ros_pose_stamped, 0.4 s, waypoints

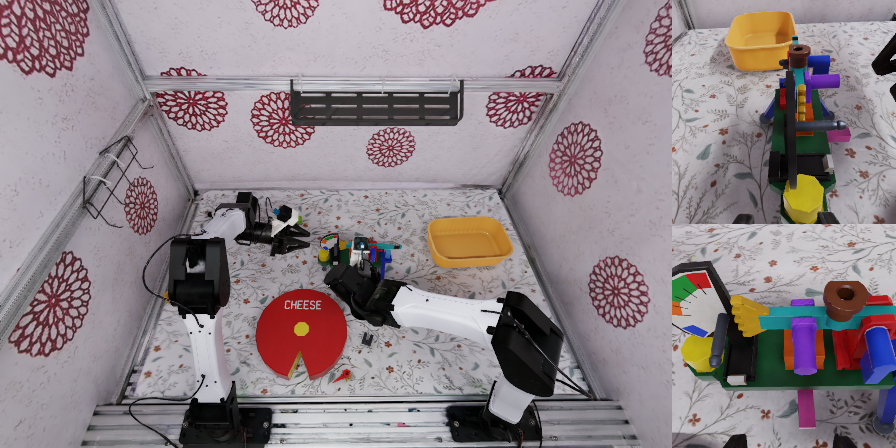R 328 6 144, 83 4 -56, 0 -100 -7, 41. L 427 140 145, 2 -96 -28, -100 -1 -5, 29. Camera -129 61 885, 64 -1 -77, -1 -100 0
right_pose: {position: {x: 0.3282, y: 0.0062, z: 0.1438}, orientation: {x: -0.884, y: 0.016, z: -0.466, w: 0.032}}
right_gripper: {position: 0.0406}
left_pose: {position: {x: 0.4268, y: 0.1399, z: 0.1454}, orientation: {x: 0.558, y: -0.575, z: 0.439, w: 0.406}}
left_gripper: {position: 0.0290}

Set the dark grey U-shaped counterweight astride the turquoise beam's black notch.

right_pose: {position: {x: 0.2045, y: -0.0146, z: 0.0957}, orientation: {x: -0.919, y: 0.126, z: -0.371, w: -0.038}}
right_gripper: {position: 0.0399}
left_pose: {position: {x: 0.4240, y: 0.1376, z: 0.1376}, orientation: {x: 0.559, y: -0.567, z: 0.431, w: 0.425}}
left_gripper: {position: 0.0298}
